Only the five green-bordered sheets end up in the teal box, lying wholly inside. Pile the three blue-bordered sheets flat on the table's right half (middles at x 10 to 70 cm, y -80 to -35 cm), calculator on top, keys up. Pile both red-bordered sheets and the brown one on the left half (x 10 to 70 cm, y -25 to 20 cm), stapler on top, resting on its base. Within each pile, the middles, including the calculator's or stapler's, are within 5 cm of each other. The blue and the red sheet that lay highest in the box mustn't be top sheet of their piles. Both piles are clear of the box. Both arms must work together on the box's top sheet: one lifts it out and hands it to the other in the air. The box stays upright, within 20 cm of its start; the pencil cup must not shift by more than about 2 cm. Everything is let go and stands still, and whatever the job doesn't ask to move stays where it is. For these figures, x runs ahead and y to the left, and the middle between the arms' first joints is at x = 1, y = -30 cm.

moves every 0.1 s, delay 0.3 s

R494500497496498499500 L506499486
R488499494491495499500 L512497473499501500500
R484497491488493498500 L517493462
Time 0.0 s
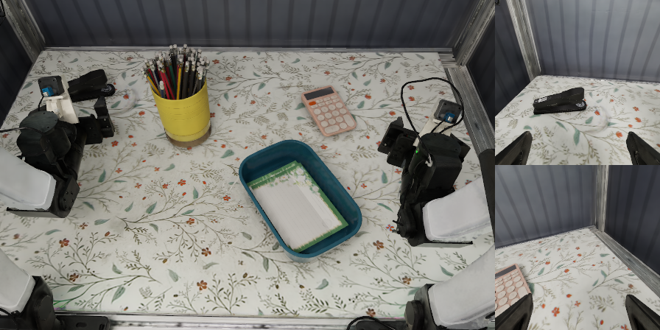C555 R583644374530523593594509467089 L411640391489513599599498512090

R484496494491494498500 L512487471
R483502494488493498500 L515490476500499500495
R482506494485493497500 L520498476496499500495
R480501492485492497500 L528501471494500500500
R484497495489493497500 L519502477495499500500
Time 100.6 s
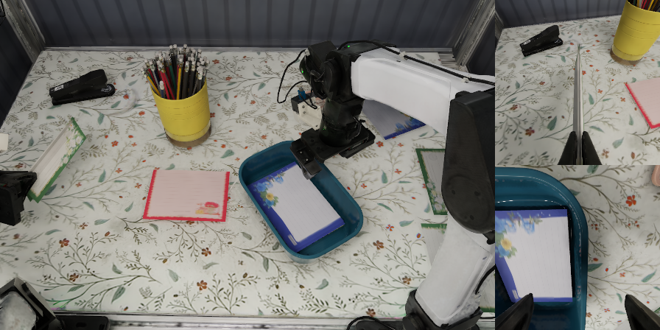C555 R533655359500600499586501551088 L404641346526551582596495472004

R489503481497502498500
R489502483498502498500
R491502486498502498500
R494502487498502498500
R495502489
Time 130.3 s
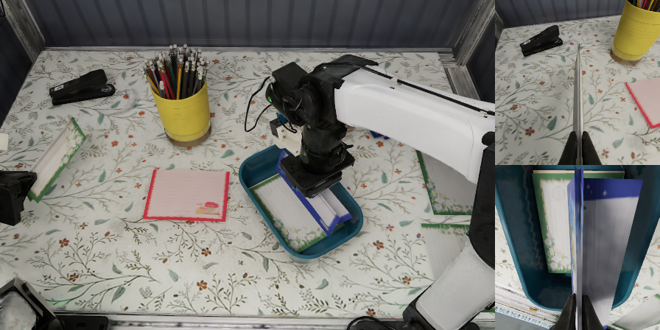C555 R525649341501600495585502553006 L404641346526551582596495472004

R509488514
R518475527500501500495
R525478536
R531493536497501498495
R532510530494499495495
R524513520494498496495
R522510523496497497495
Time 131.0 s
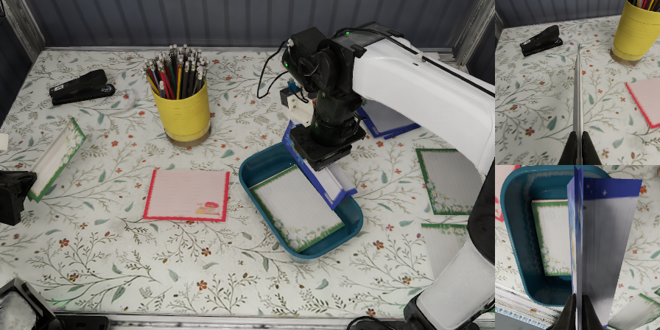C555 R529640350497600501587502549006 L404641346526551582596495472004

R523507527497498498495
R526507534497498498495
R523510526496499498495
R523511525496498498495
R523511526496498498495
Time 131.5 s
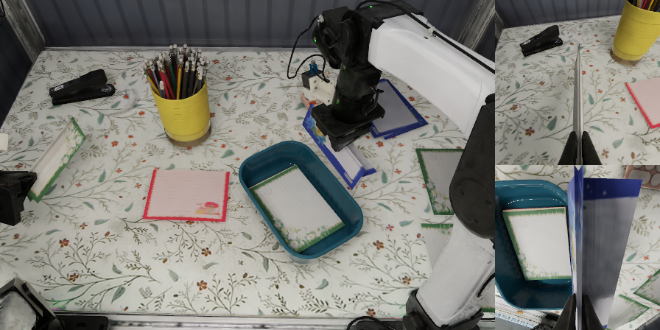C555 R539640361499600498588502547006 L404641346526551582596495472004

R526510533496498498495
R522511525496499498495
R524512524495499498495
R524513523494499499495
R527513531495499499495
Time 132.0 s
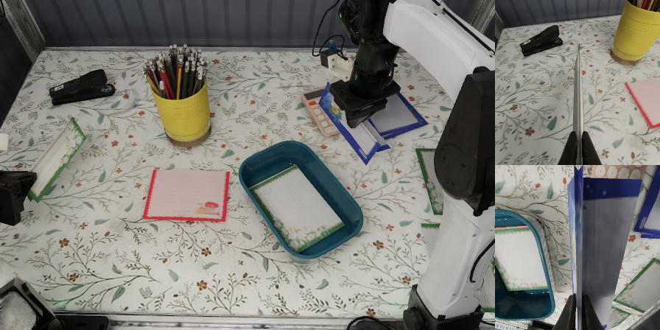C555 R548640375499600499589501545006 L404641346526551582596495472004

R522515523495499499495
R524515521497499499495
R524514522499499499495
R526514531502500500495
R521515525
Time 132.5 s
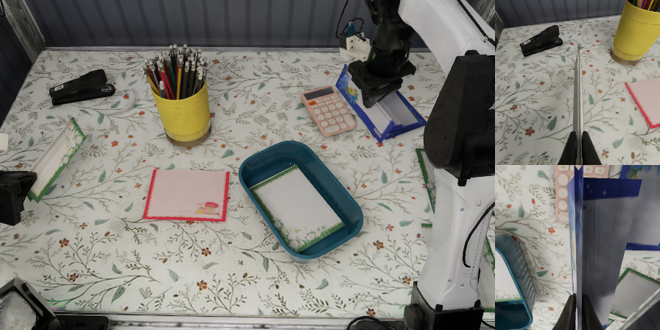C555 R557641387499600500590501543006 L404641346526551582596495472004

R524517527501500499495
R523517530502500499495
R527516536503500499495
R521517527501499499495
R523522525501500499495
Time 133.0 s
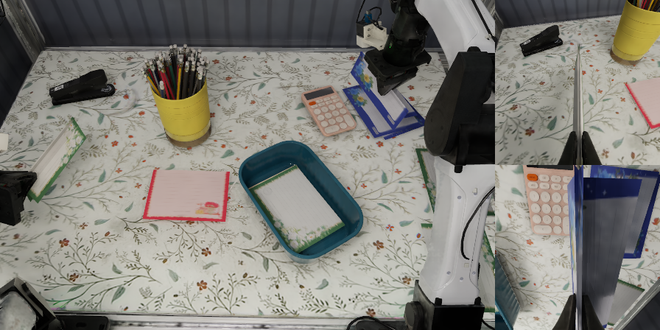C555 R566641397500600505591498541006 L404641346526551582596495472004

R525525525501500499495
R527526532503501499495
R522525525
R516538515
R511548508494499500495
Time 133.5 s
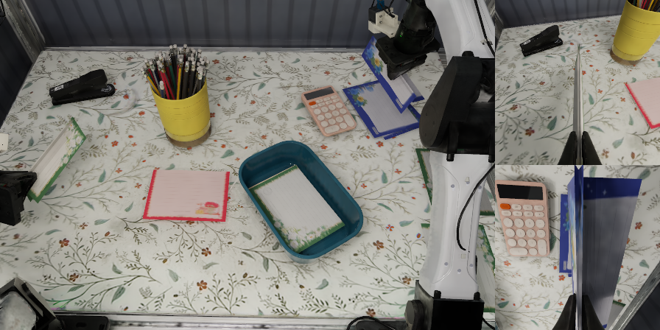C555 R574642410501599515592493539006 L404641346526551582596495472004

R509551508494499500495
R506554509493499500495
R505559506491499501495
R504548504493499501495
R504539500494499500495
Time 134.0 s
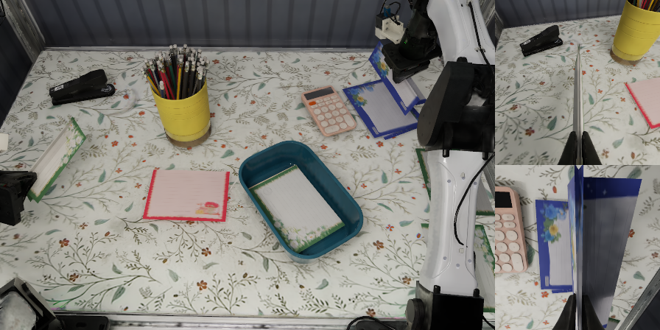C555 R579652415502599514593493537006 L404641346526551582596495472004

R503530499497499500495
R504525500
R505518500
R505507503501499500540
R505503504501499500540
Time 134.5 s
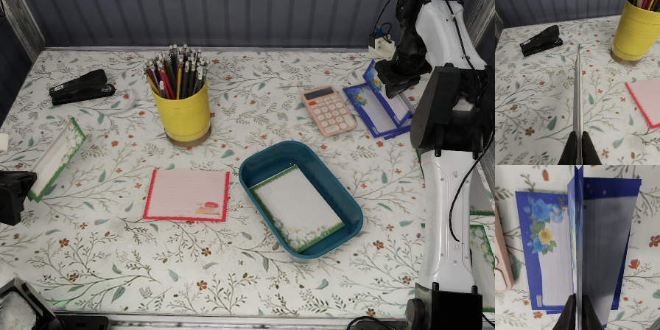C555 R579665416501600507593496538006 L404641346526551582596495472004

R504503502501499500540
R504503501500499500522
R503505500499499500516
R502504499499499500505
R502504499
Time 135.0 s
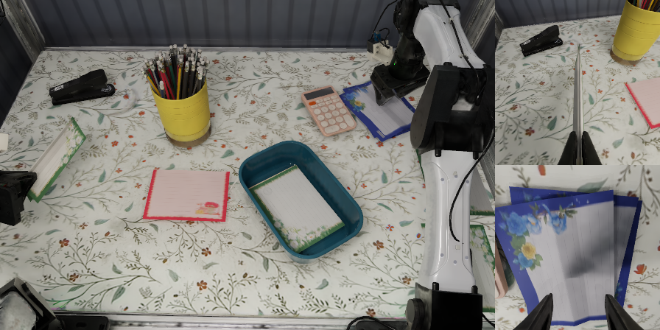C555 R579667416501600507592496538055 L404641346526551582596495472004

R501504499
R501504499
R500498499500500501521
R499492499500500501521
R499472499504500500514
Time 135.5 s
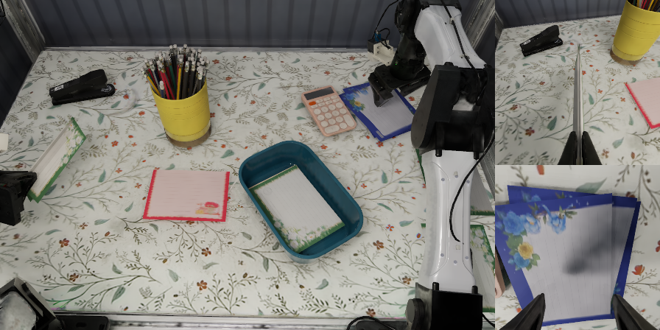C555 R580667416501600507592496539065 L404641346526551582596495472004

R500454500508500499500
R500459499507500499500
R500464499506500499500
R500476499504501500500
R499487498
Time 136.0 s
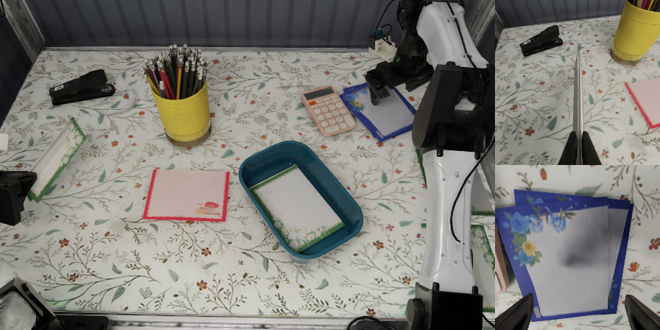C555 R580663416501600510592495539088 L404641346526551582596495472004

R499490497
R499490498
R500490498
R500490500
R500493499
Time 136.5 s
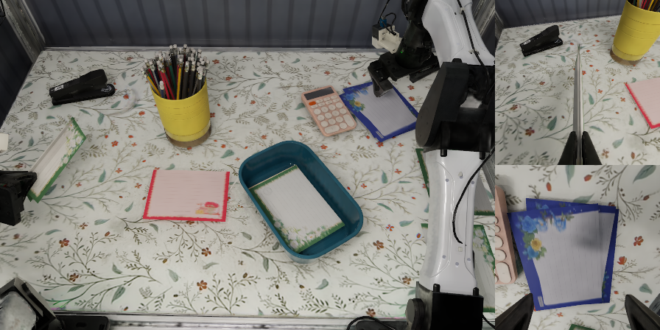C555 R580658416501599513592494539088 L404641346526551582596495472004

R499497499
hold
R500502500
R500502501
R500502500
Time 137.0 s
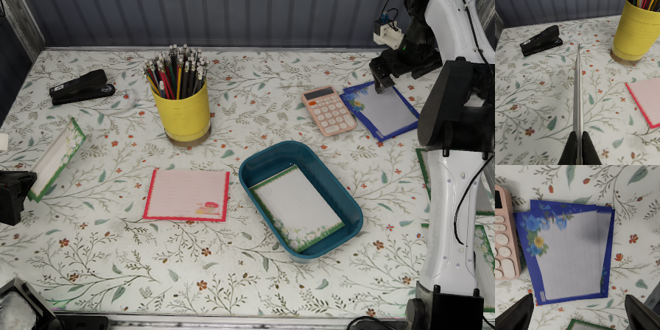C555 R580655416501599514592493539088 L404641346526551582596495472004

R500502501
R500502501
R500502501
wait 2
R500502501
R500502501
R500503500
R500503500
R500505500
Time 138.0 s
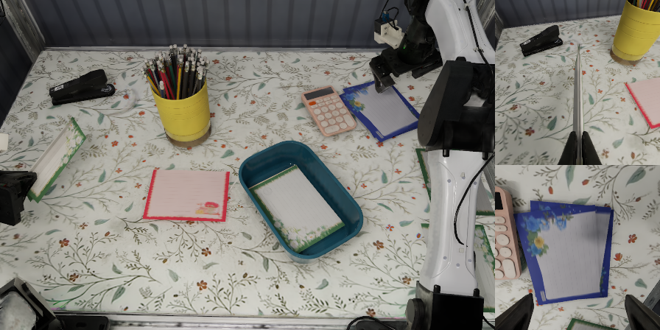C555 R580655416501599515592493538088 L404641346526551582596495472004

R500504500
R491504488498499500500
R482504476497498500500
R475501465497498500500
R478483482504498499500
R477474488509498499500
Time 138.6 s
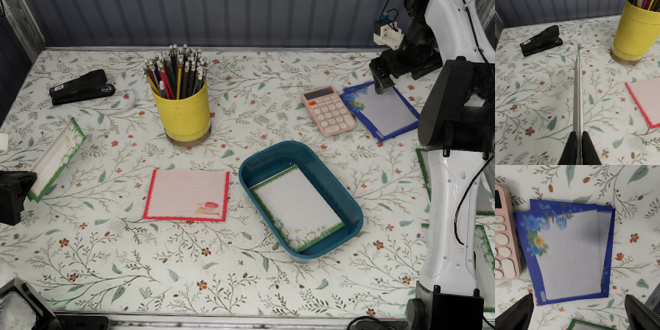C555 R579658414501599511592495538088 L404641346526551582596495472004

R477477486508499499500
R476486472503499499500
R481488481503499498500
R480488481504499498500
R480488478504499498500
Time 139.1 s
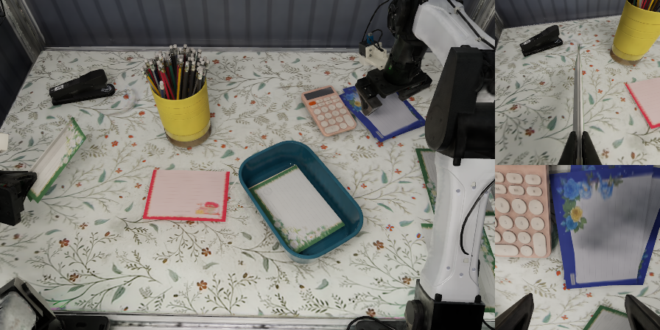C555 R570659401500600506591498541088 L404641346526551582596495472004

R477489469502499498500
R482487478503499498500
R481487479503499499500
R481490475
R477492467501499499500
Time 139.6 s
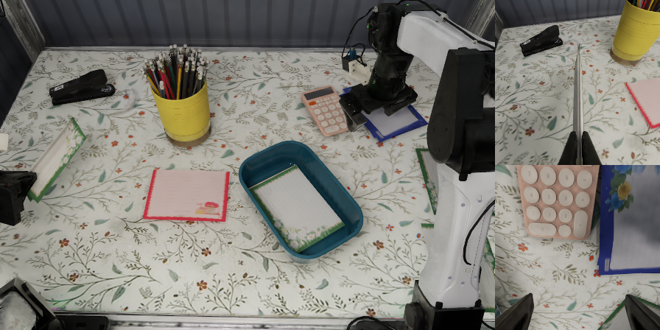C555 R560658390500600503590499544088 L404641346526551582596495472004

R482490476
R481490478502499499500
R481492474
R477494464500500498500
R482492473
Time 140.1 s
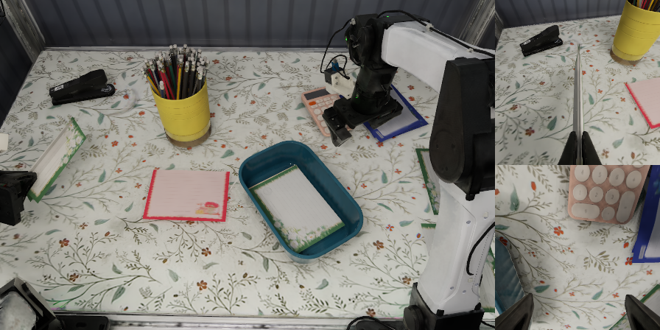C555 R551657380500600502589500546088 L404641346526551582596495472004

R483492475501500499500
R483494472500500499500
R479496463
R482494471
R483493472501500499500
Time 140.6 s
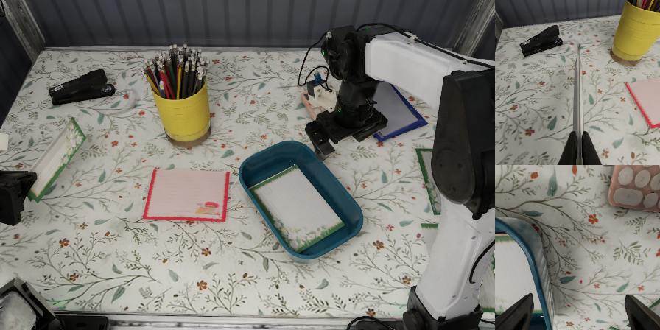C555 R542657370500600499588501548088 L404641346526551582596495472004

R483494472500500499500
R481496466
R484496470
R488495475500501499500
R492495479500501499500
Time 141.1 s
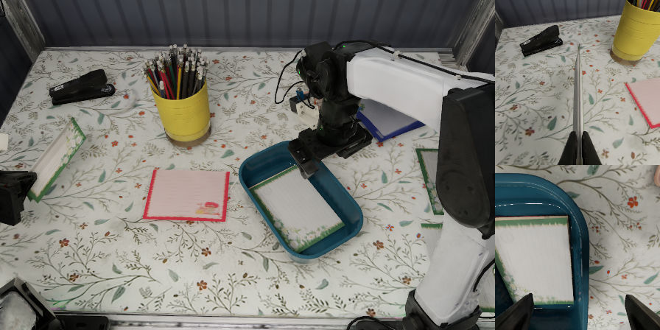C555 R533656359500600497587501550088 L404641346526551582596495472004

R492496479
R493497479499500499500
R495496482
R497496484
R498496485
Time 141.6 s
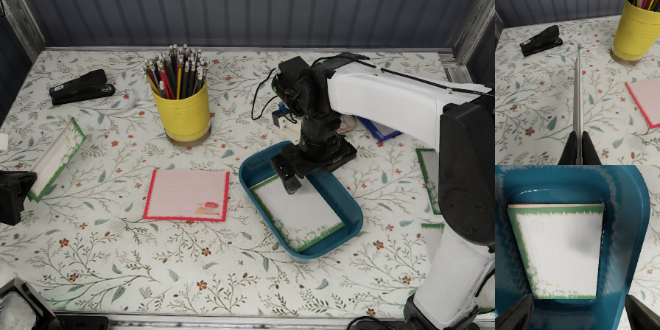C555 R525656351501600496586501551088 L404641346526551582596495472004

R498496485
R498496486500500500500
R498496486
R500496488
R502496490
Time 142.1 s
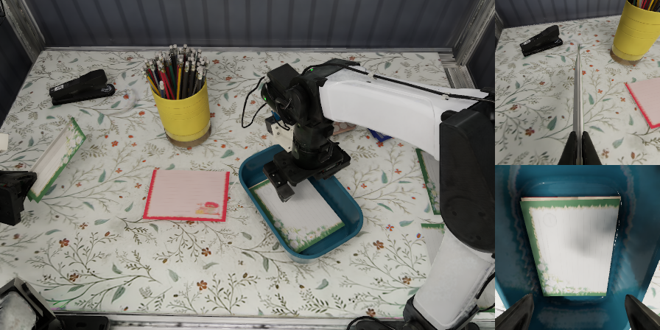C555 R523656348501600496586502551088 L404641346526551582596495472004

R504496493
R504497493
R504497493
R503497495
R501498497
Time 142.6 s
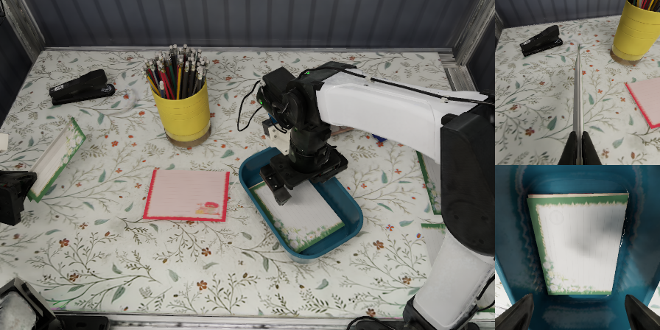C555 R521656346500600495586502550088 L404641346526551582596495472004

R501500499
hold
hold
hold
hold
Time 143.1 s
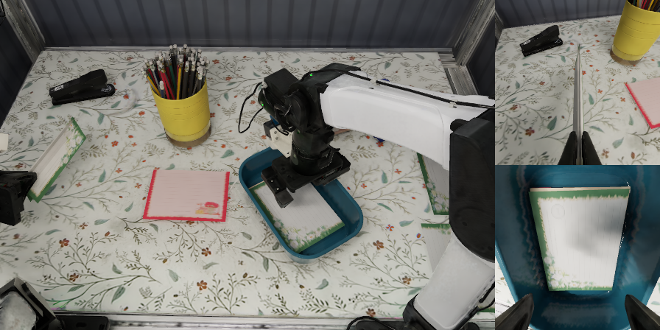C555 R522655344500600495586502551088 L404641346526551582596495472004

R499515502499499499500
R498528504
R498532505
R496535508
R494531510501498501500
R494528511
R495525510
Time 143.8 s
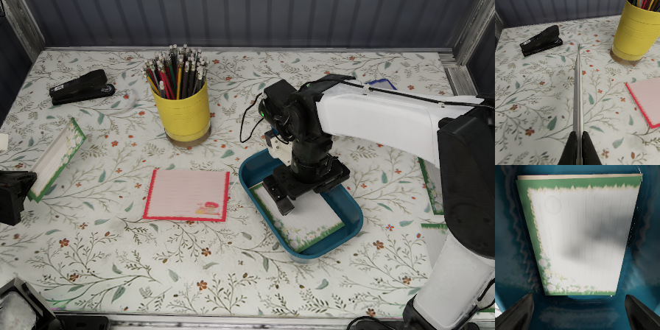C555 R523661343502600493586502551088 L404641346526551582596495472004

R496522509
R497519508
R498516507
R499514506
R500514505
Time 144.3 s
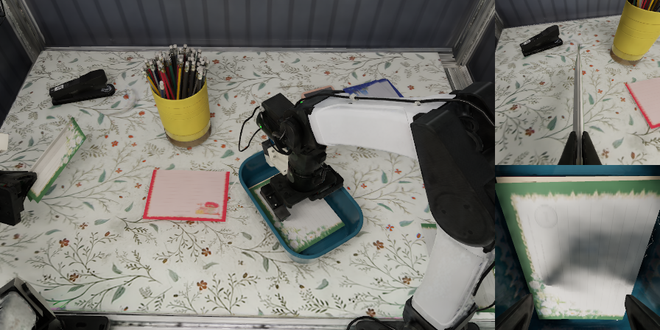C555 R522669344501600494586502551088 L404641346526551582596495472004

R500513504
R501515502
R502515500498499498500
R503514501
R502511502
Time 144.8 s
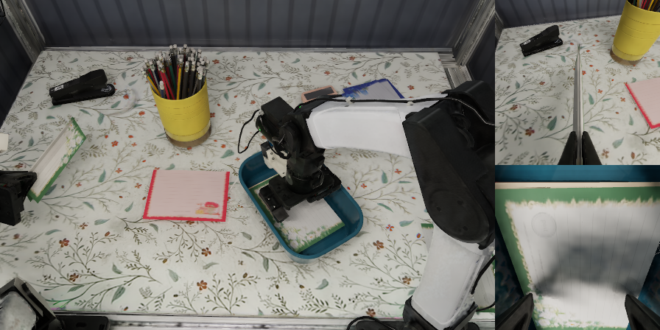C555 R521671345501600495586502552088 L404641346526551582596495472004

R502509503
R501508503
R501508503
R501508503
R501507503
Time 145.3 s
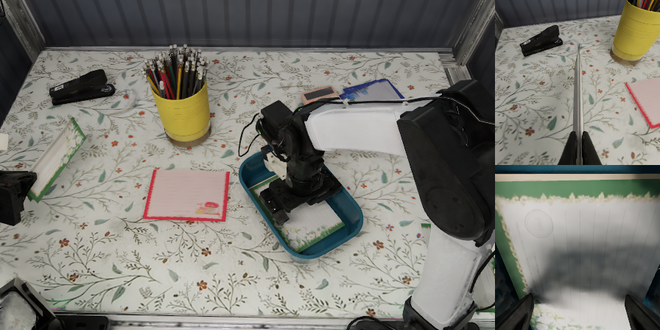C555 R521673344501600494586502552088 L404641346526551582596495472004

R501506502
R500506501
R500505501
R500505501
R500505501
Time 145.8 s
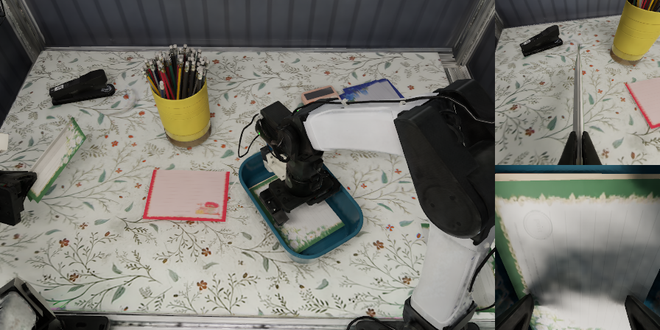C555 R521674345502600493585502552088 L404641346526551582596495472004

R500505501
R500505501
R500505501
R500505501
R500505501
R500505501
R508507491496500497500
R515510481491500493500
R520510473489500492500
R524510467488500491500
R526509464488500491500
R528509462488500491500
R528509463489500492488
R527509464489500492488
R525509466489500492478
R523510469489500492484
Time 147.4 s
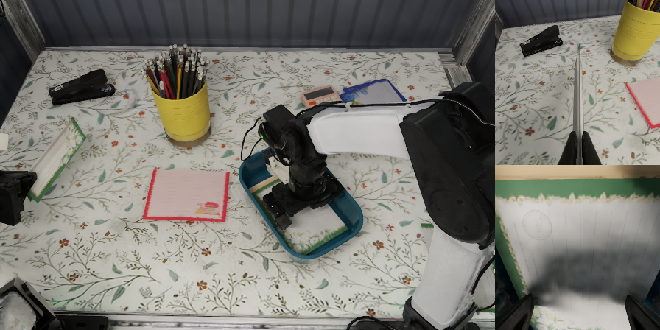C555 R523674342502600493585502552086 L404641346526551582596495472004

R516510478492501494476
R509510488496501497484
R505508493498501499476
R501507498500501501484
R501505497499501500476
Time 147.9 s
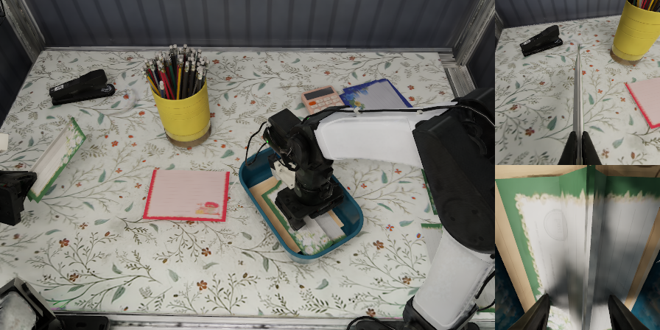C555 R525673340504600493585501553052 L404641346526551582596495472004

R500505497499501500483
R500504497499501501478
R500503497499501501487
R500504496499501501488
R501505496499501500494
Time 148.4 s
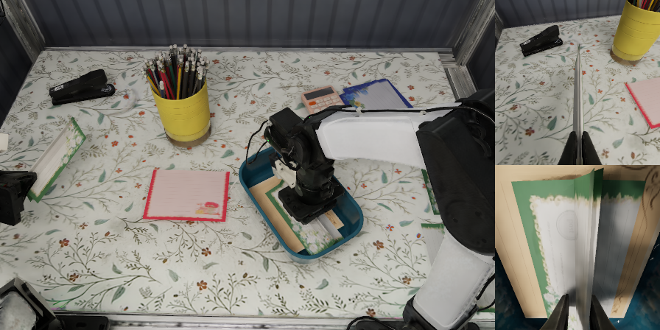C555 R526672340504600494585500553016 L404641346526551582596495472004

R501504496499501500495
R501503496499501500495
R500489498500501501495
R499474499501500502495
R499458499
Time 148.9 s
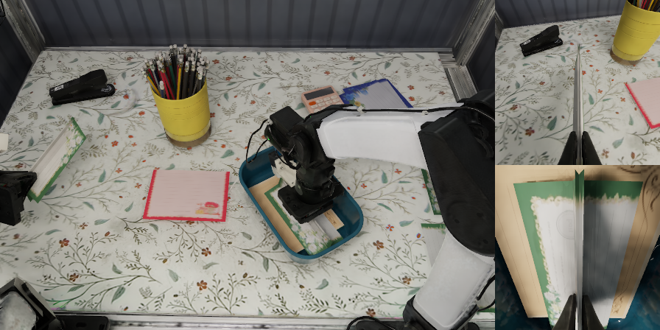C555 R525672340502600494585501553006 L404641346526551582596495472004

R498443500
R498435500
R502435496
R505455492
R506473489
R506485489
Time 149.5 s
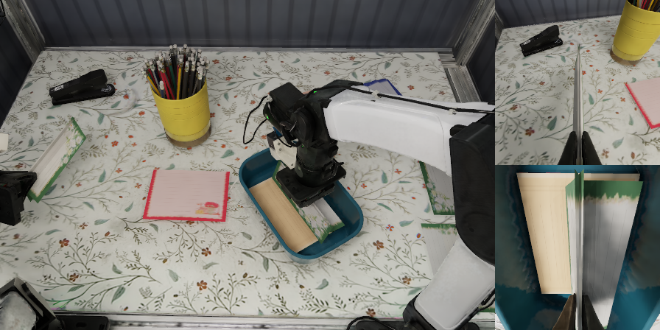C555 R524658343500600497585501553006 L404641346526551582596495472004

R504488492
R501488495
R500488497
R499488498
R498491499
